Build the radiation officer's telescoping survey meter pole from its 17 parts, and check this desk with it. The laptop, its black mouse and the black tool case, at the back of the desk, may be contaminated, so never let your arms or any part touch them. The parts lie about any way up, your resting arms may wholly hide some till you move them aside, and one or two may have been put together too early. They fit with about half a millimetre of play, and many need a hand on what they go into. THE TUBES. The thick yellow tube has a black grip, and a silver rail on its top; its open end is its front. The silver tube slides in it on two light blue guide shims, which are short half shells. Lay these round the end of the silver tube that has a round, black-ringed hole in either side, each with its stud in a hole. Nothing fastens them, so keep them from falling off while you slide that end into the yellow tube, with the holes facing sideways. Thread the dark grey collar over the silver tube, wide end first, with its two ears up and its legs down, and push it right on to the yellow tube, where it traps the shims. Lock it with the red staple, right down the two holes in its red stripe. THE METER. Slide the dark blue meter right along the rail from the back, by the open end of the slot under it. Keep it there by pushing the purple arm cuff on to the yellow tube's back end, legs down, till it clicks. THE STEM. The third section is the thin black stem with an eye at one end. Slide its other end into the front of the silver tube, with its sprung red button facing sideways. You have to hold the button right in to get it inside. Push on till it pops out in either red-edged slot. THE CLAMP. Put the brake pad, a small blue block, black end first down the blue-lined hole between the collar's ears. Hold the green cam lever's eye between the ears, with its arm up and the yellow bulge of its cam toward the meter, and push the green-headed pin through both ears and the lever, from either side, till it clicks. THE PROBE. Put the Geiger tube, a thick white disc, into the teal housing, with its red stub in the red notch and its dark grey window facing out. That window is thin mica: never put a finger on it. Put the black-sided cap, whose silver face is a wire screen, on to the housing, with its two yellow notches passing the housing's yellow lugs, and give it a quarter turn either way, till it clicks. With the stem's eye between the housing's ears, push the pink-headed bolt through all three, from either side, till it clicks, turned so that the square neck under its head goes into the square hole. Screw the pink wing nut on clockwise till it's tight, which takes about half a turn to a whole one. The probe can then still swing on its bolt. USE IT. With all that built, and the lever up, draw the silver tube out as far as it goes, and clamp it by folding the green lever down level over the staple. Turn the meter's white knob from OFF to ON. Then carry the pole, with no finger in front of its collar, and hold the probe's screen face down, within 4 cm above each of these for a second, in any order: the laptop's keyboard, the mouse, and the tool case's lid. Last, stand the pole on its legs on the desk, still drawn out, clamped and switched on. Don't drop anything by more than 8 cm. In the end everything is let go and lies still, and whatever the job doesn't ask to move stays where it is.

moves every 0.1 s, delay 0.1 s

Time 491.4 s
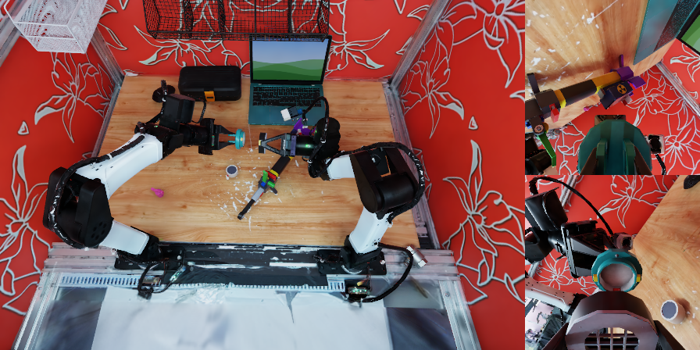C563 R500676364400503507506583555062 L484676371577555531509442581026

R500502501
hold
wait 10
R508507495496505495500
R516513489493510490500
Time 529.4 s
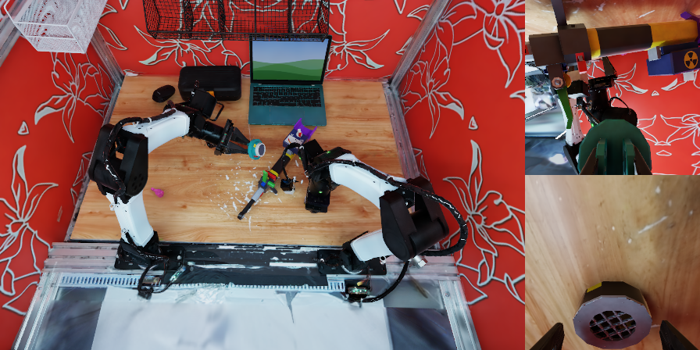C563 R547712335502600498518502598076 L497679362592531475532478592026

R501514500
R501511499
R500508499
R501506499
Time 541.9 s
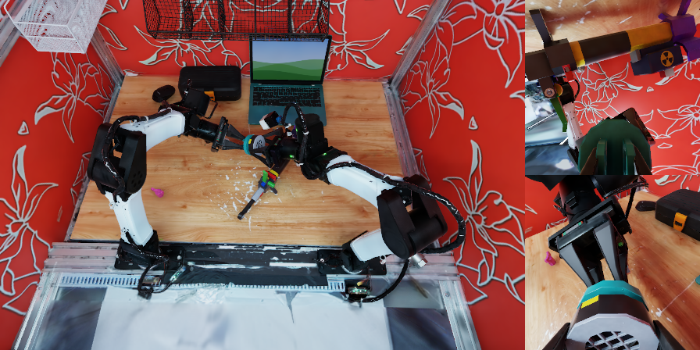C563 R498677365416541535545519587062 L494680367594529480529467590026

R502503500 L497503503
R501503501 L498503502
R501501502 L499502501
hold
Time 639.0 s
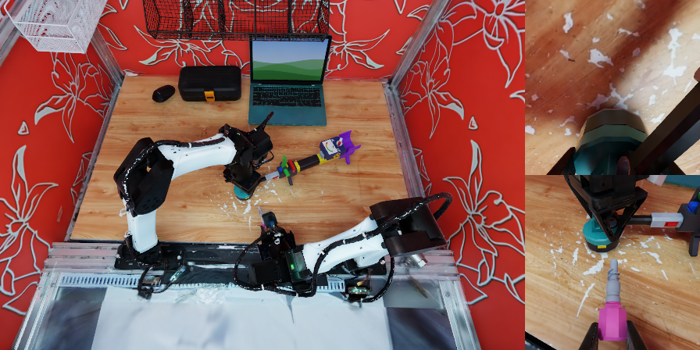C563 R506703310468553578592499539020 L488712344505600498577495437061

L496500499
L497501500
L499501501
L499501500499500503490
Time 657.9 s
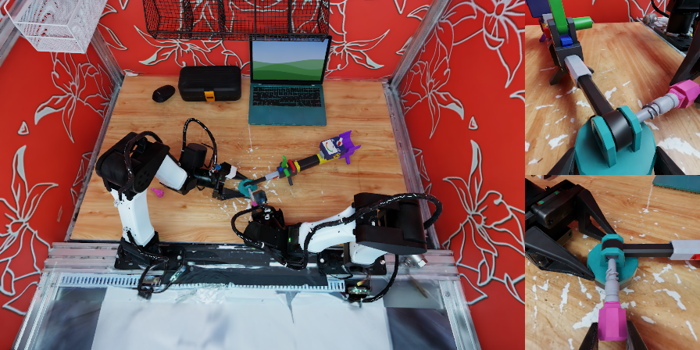C563 R499708328465552578591502541020 L492710345596525486485503401061

R499501502
R500501503
R500501504
R500501505
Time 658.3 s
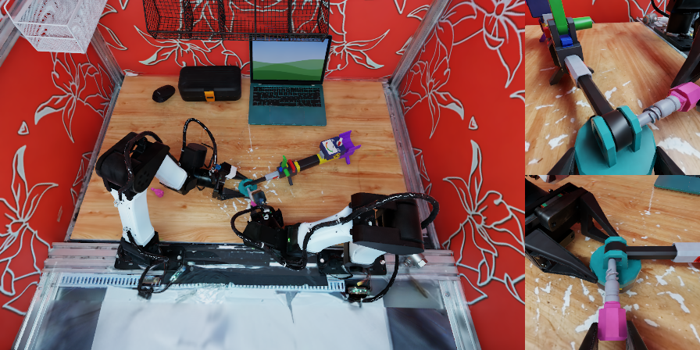C563 R498708329464551578591502541020 L492710345596525486485503401061

R499501506
R499501504
R499501502
hold
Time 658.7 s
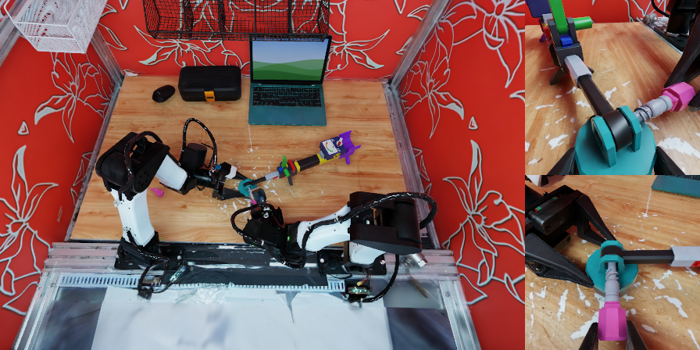C563 R498708330465550579592501540020 L492710345596525486485503401061

hold
R500501501498499500490
R500500502497497500490
R499500502496499500490
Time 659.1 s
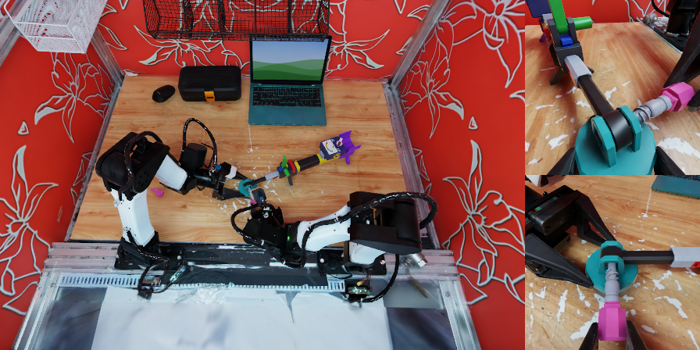C563 R498708330465551579592501540020 L492710345596525486485503401061

R497498501496500500490
R496498500498502501490
R495498501500503501490
R497500502501502502490
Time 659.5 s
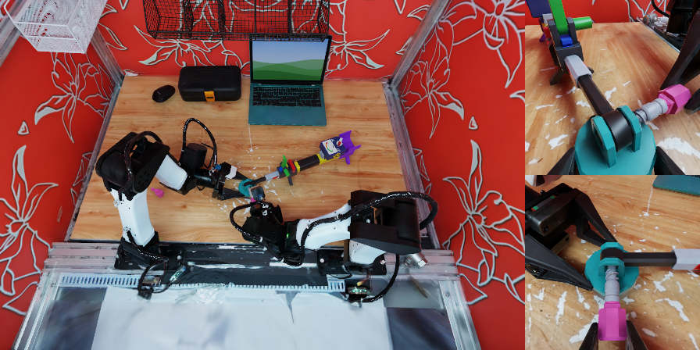C563 R497708331465552578592501540020 L492710345596525486485503401061

R500502503503501502490
R501500504503499502490
R502500505502497501490
R501499505499497500490
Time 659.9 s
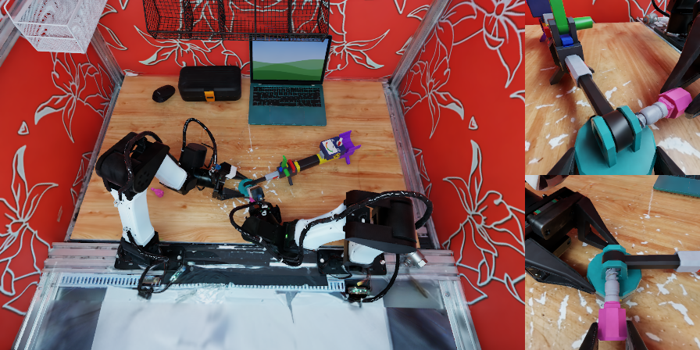C563 R497708332464550579592502540020 L492710345596525486485503401061

R500498505497498499490
R499498505496501499490
R499498505496503499490
R498499505498505500490
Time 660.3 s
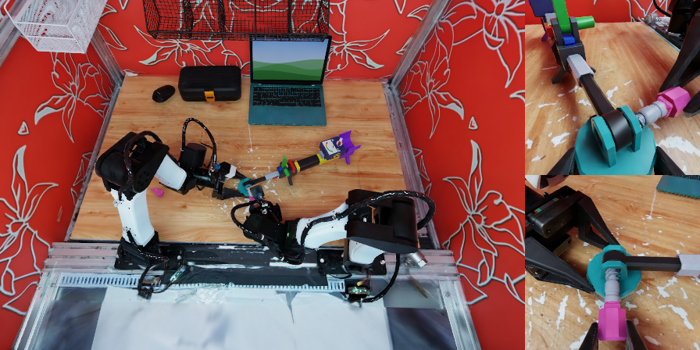C563 R497708332464551578591501542020 L491710346596525487486503401061

R498500506500505502490
R498500507500503503490 L502500499
R498500508500501502490 L502500498
R499499507 L502500498
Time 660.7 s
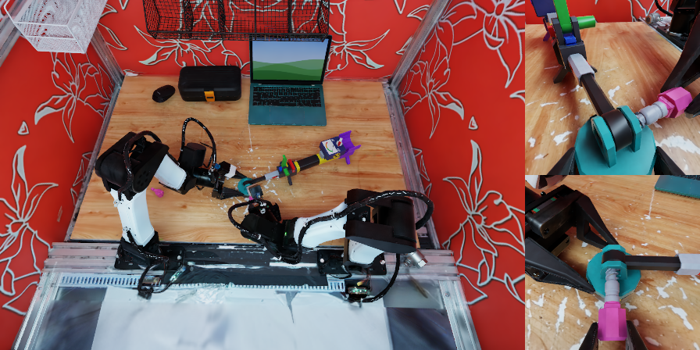C563 R497708333465552578591500541020 L491710346596526488486503401061

R498499507 L502500498
R498499507499501503490 L502500498
R498499507499501503490 L502500498
R498499507499501503490 L502500498
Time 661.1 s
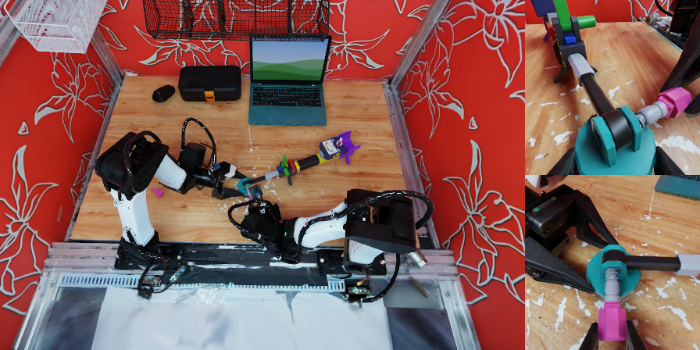C563 R497708333465552578591499541020 L491710346596526488486503401061

R498499507499501503490 L502500498
R498499507499501503490 L502500498
R498499507499501503490 L502500498
R498499507499501503490 L502500498
R498499507499501504490 L502500498
R498499506499501504490 L502500498
R498499506499501504490 L502500498
R498499507499501504490 L502500498
R498499507499501503490 L502500498
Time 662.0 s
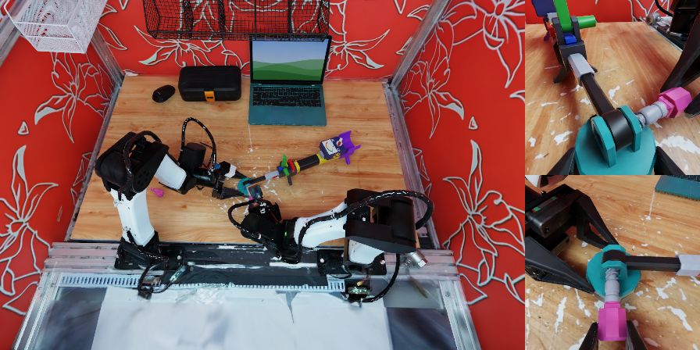C563 R497708333465552578591499541020 L491710346596526488486503401061

R499499505499501503490 L502500498
R500499503499501503490 L502500498
R502499502498501504490 L502500498
R503499500498502505490 L502500498
R503499500498501505490 L502500498
R504499501498501505490 L502500498
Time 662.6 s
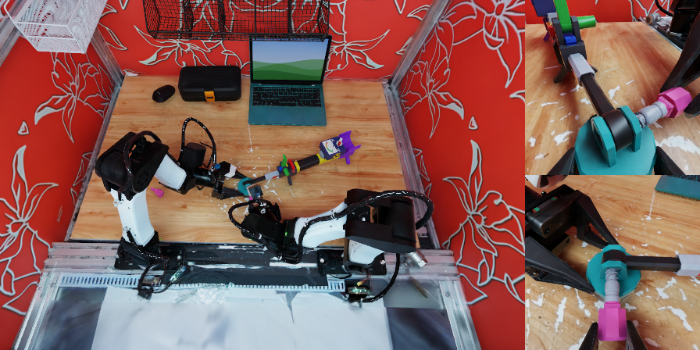C563 R497708333465551578591500541020 L491710346596526488486503401061

R504499501498501504490 L502500498
R504500501498501503490
R503500502498502503490
R502500502498502503490
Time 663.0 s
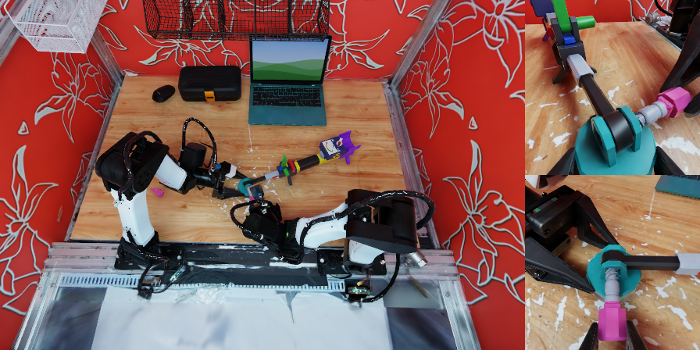C563 R497708333464551578591501541020 L491710346596526487486503401061

R502500502498502503490
R501499502499501503490
R502499502
R501498502
R501499500 L498500502
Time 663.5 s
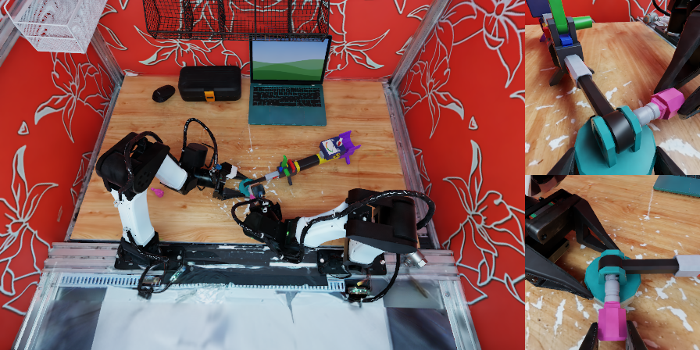C563 R497708333464551578591503540020 L492710345596526486485503401061

R500500500 L498500501
R501500500 L498500501
R500500500 L498500501
L498500501
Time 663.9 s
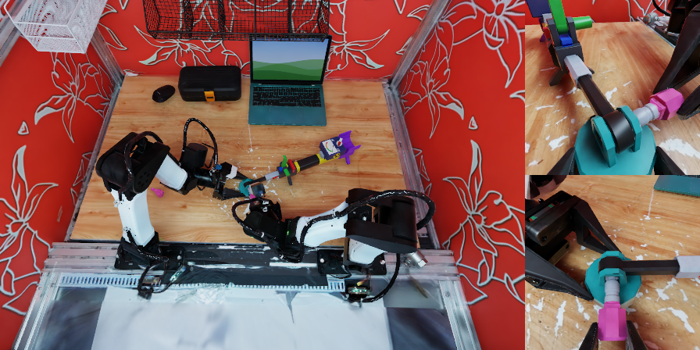C563 R497708334463551578591504540020 L492710345596526486485504401061

L498500501
L498500501
L498500501
R501500501
R501501502502499500490
R500501502501501500490
R499501503501502500490
R498501503500503498490
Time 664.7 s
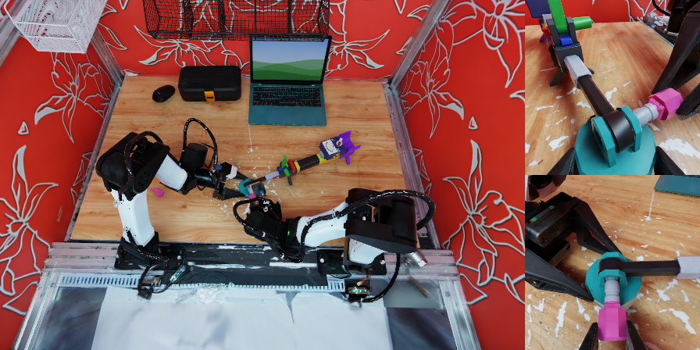C563 R497708334463551578591505541020 L492710345596526486485504401061

R497500504498502498490
R498499504498501498490
R499499504498498498490
R500499504500498499490
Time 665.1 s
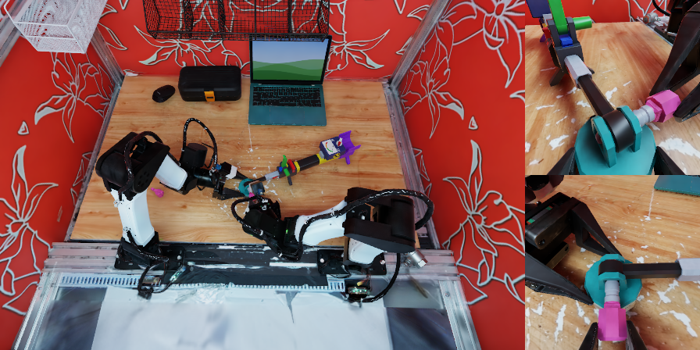C563 R496708335464551578592505540020 L492710345596526486485504401061

R500500505502497499490
R500501504503499499490
R500502503503502499490
R499501504502502499490
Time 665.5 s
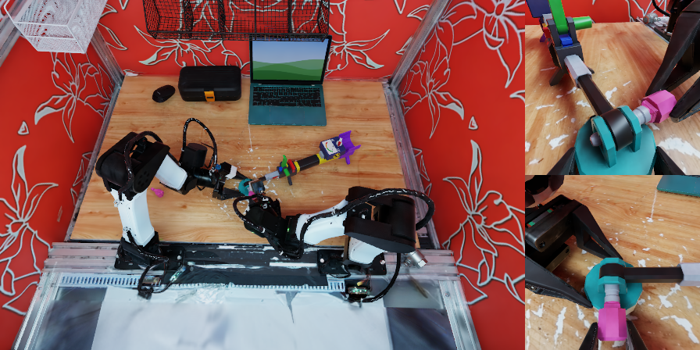C563 R496708336462551577591506541020 L492710345596525486485503401061

R499500504500502498490
R500500503
R500500503
R500500502
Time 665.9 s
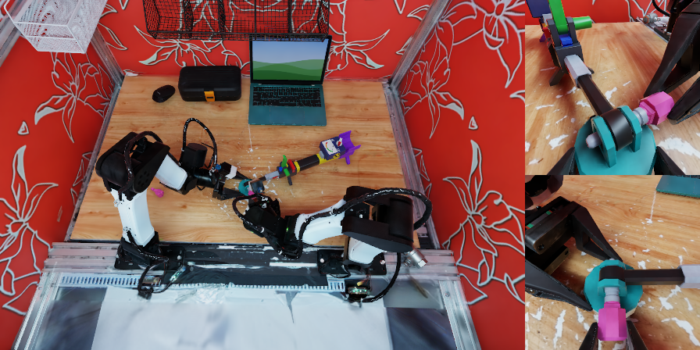C563 R496708336462551577591505541020 L492710345596525486485503401061

hold
hold
hold
hold
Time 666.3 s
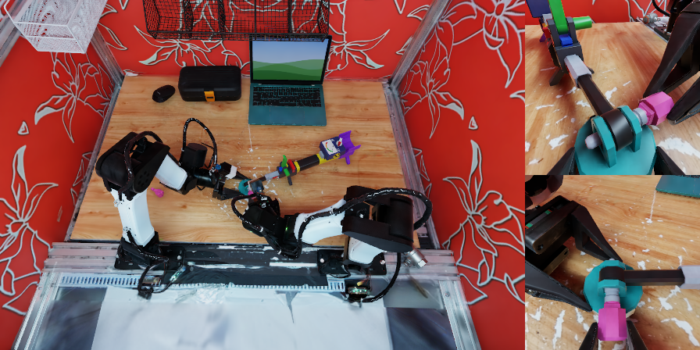C563 R496708336463552577591504541020 L492710345596525486485503401061

hold
hold
hold
hold
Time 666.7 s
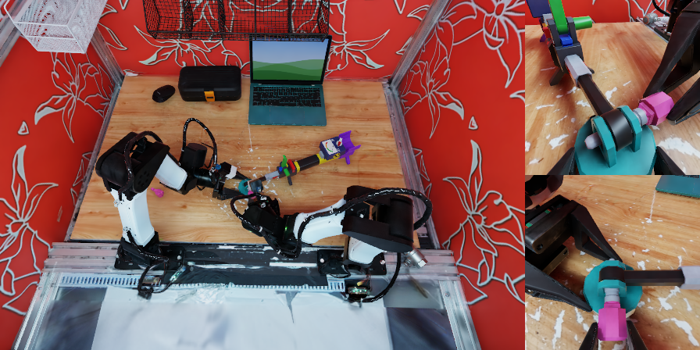C563 R496708336464552577591504540020 L492710345596525486485503401061

R500497502500499500490 L501500497499501500490
R500493503499498499490 L501500495499502499490
R499492504498501499490 L501500494
R498491504497504499490 L501500493498503499490
R498492503500506501490 L501500492498503499490
R498493503504508504490 L501500491498503499490
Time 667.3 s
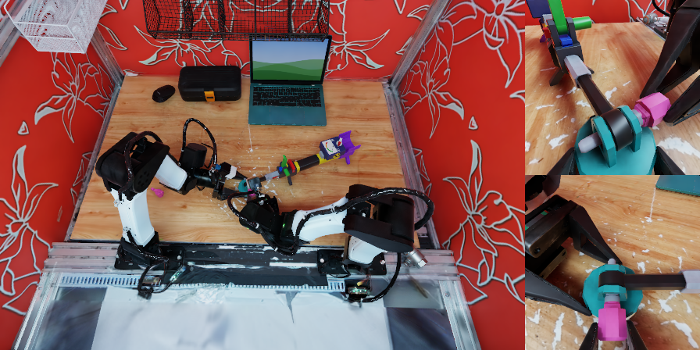C563 R495708337466555576592503539020 L492710345596525486485504401061

R499494503507505505490 L501499492498503499490
R500494503509501505490 L501500491497503499490
R501492504507497504490 L501500492497503499490
R502491503504494503490 L501500492498503499490
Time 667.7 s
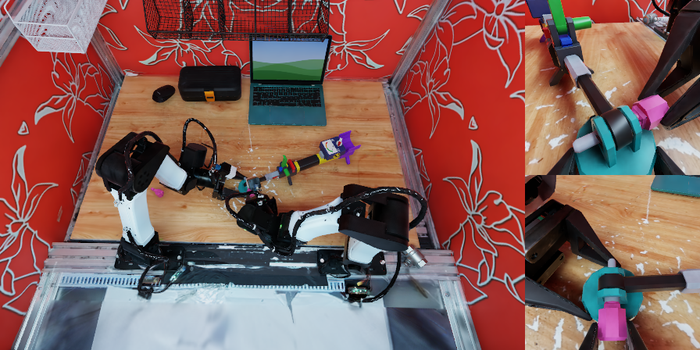C563 R495708338467552579593504537020 L492710345596525486485504401061

R502492502501495501490 L501500494498502499490
R501493501499497500490 L500500496
R499492503498501500490 L501500494498502499490
R498491505498504500490 L501500493498503499490
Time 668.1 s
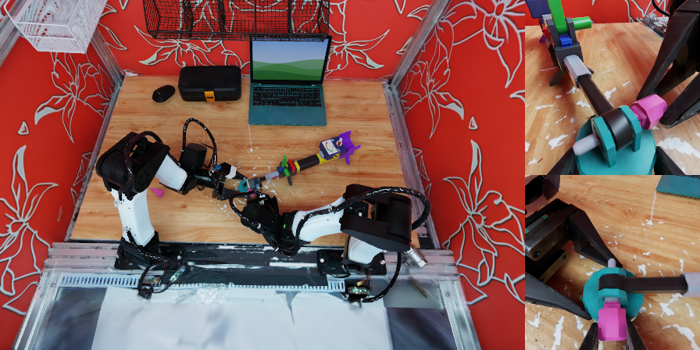C563 R495708338464553577592504540020 L492710345596525486485504401061

R497490507501506502490 L501500491497503499490
R497490508504507505490 L501499490497504499490
R497491509507504506490 L501499490497504499490
R498491509508502506490 L502499491498504499490
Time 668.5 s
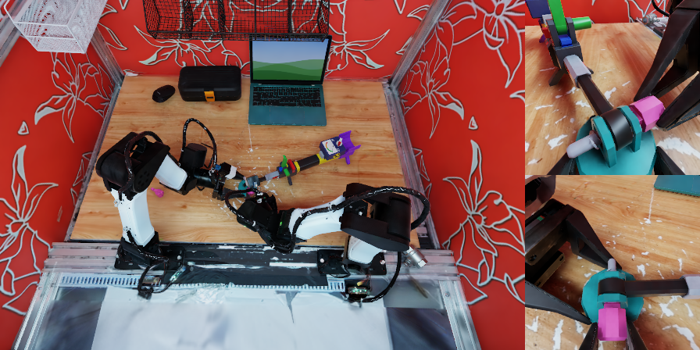C563 R494708339467555577593503537020 L492710345596525486485503401061

R498490509506499505490 L502499491498504498490
R498488510504496504490 L502499491498504498490
R498488509503498504490 L502499490498504498490
R498488509503500504490 L502499489498504498490
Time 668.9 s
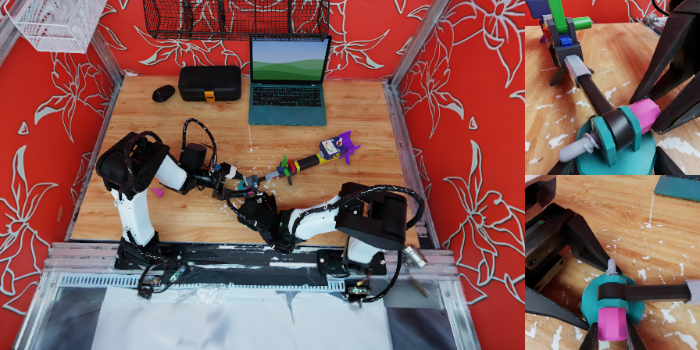C563 R494708340466553578592503539020 L491710345596525486485504401061

R498487508503502505490 L503499488497505498490
R498487508503503505490 L503499487497505498490
R498487508503503505490 L503499487497505498490
R498487509503503505490 L503499488497505498490
R498487509503503505490 L503499487497505498490
R498487509503503505490 L503499487497505498490
R498487508503503505490 L502499488497505498490
R498487508503503505490 L503499488497505498490
R498487508503503505490 L503499488497505498490
R498487509503503505490 L503499488497505498490
R498487508503503505490 L503499488497505499490
R498487508503503505490 L503499488497505499490
R498487509503503505490 L502499488497505499490
R498487508503503505490 L503499488497505498490
R498487508503503505490 L503499488497505498490
R499490506502502503490 L502499491498504499490
R499493504501502502490 L501499494499502499490
R500495502501501501490 L501500496
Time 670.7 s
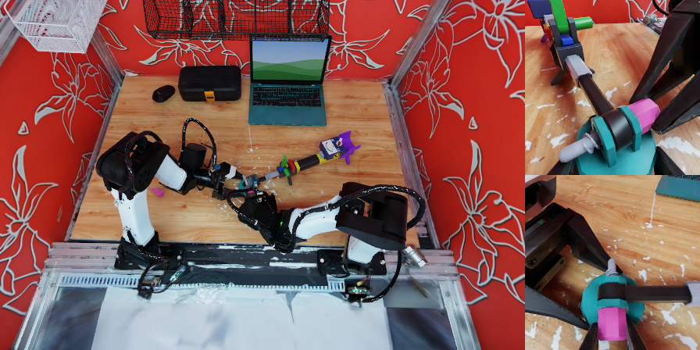C563 R494708340465553578592503539020 L491710345596525486485504401061

R500497501500501500490 L501500498500501500490
R501500499500500498490 L500500500500500500490
R502502497499499497490 L499501503501499501490
R502503497 L500501503
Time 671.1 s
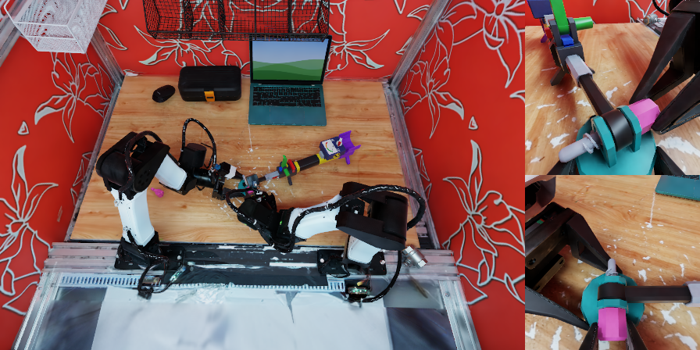C563 R494708340466553577592502539020 L491710345596525487485504401061

R502503497 L500501503
R502502497 L500501503
R502502497 L500501503
R502502497 L500501503
R502502497 L500501503
R502502497 L500501503
R502502497 L500501503
R502502497 L499501503
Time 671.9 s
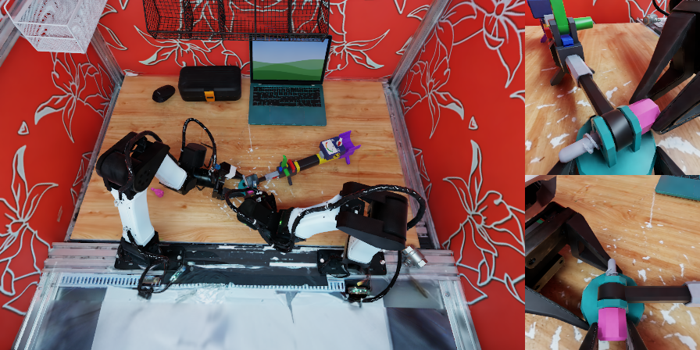C563 R494708340466554577592502539020 L491710345596525486485503401061

R502502497 L499501503
R502502497 L500501503
R502502497 L499501503
R502502497 L499501503
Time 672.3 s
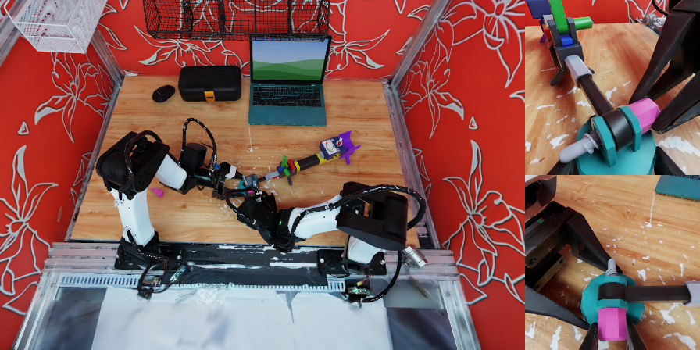C563 R494708340466554577592502539020 L491710345596525486485504401061

R502503497 L500501503
R501501499 L500500501
R500500500500500500490 L500500500500500500490
R500500500500500500517 L500500500500500500516
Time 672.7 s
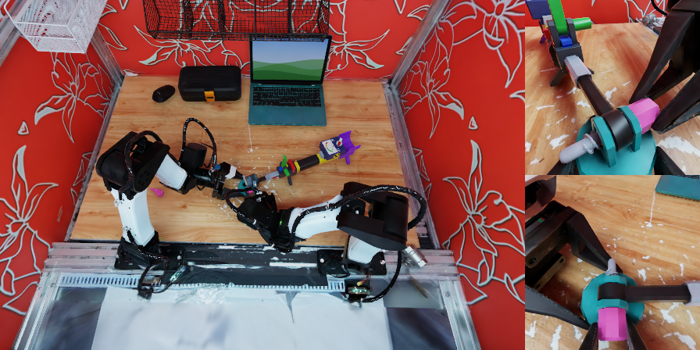C563 R494708340466554577592502539020 L491710345596525486484504401061

R500500500500500500517 L500500500500500500516
R499499500500500501513 L500500501500500500511
R497497500 L500497504
R496496500500500503500 L500496504
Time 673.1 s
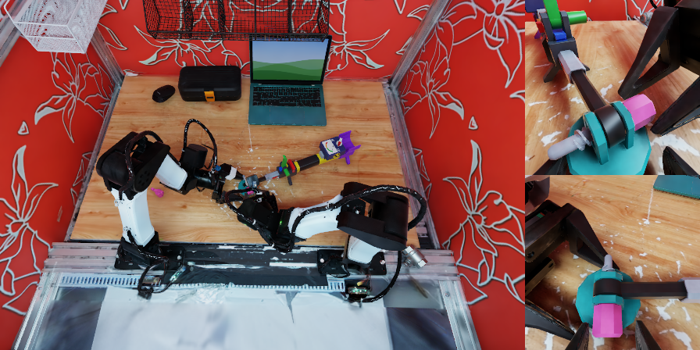C563 R495709340468555577592500539036 L491711344595526484483501401076

R496496500500500503500 L501496504
R502487488500500503500 L487485506502498500500
R509478476500501503500 L474473507501498500500
R516467481498507503513 L467470506499494504483
R523467490496512501513 L466473503496492507483
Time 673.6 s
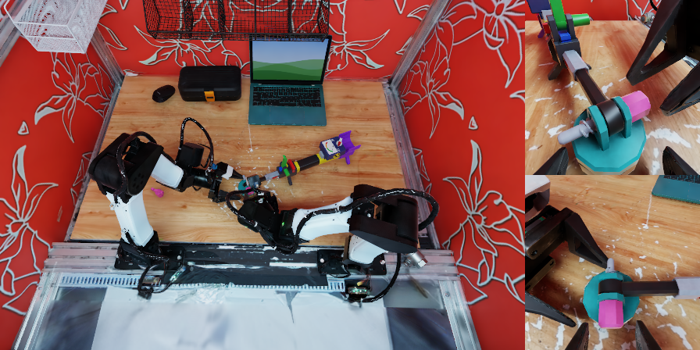C563 R495703336466553577592504538039 L487708345595527487486502401072

R525476501494514497507 L473486495492492509490
R526476507493516496500 L475497494489490512500
R528476511492518496500 L475501496489488515500
R527478512493517496500 L477502498491488514500
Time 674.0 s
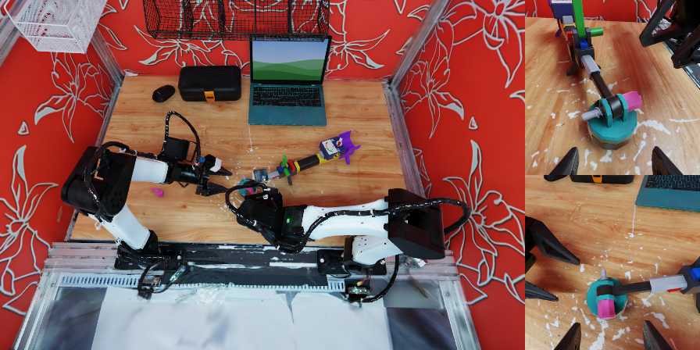C563 R499691336473555579596509527048 L479702346595532493494496400059

R529476512493518497500 L474503498490486516500
R531476512492520497500 L471504498489484518500
R526482509493516497500 L475505497490486515500
R527483511492518497500 L473505496488485516500
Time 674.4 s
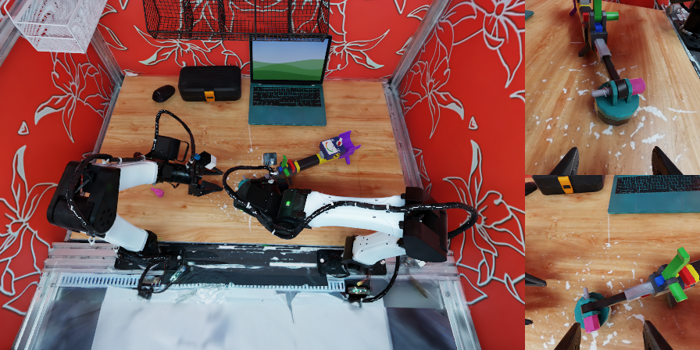C563 R505681340486560579599513508048 L472701346590543502506491401059

R531489511491519496500 L470507495486483517500
R533489515489523497500 L465505495484481520500
R532492514488523498500 L464503496485480521500
R532499512487523498500 L463502497484480521500
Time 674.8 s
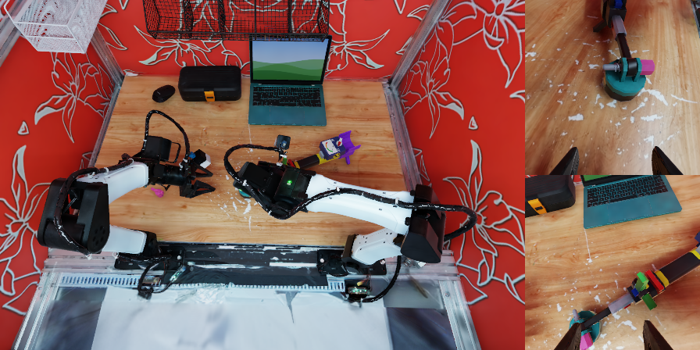C563 R512673345500564577598516486048 L464701345583555509522483404059

R532504510486523498500 L462500498485479521500
R531508510486523498500 L461500497485478521500
R529510510486523499500 L460499496485478522500
R529513509486523499500 L460499496485478522500
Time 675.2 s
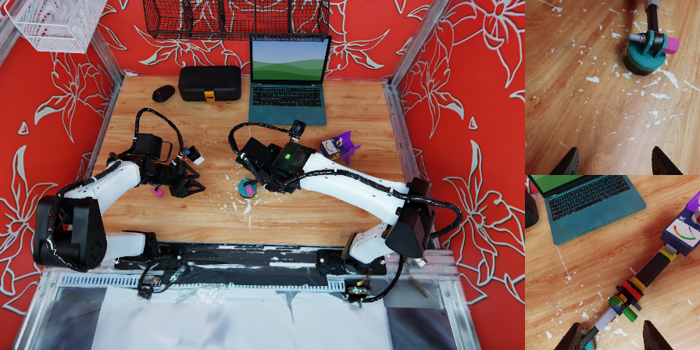C563 R520671351517571569591516461048 L455702345569570515542478412059

R528515509486523500500 L459498496485478522500
R527519508486523500500 L458498495485478522500
R527523508486523501500 L458497494486478522500
R526530508486523501500 L458496494486478522500
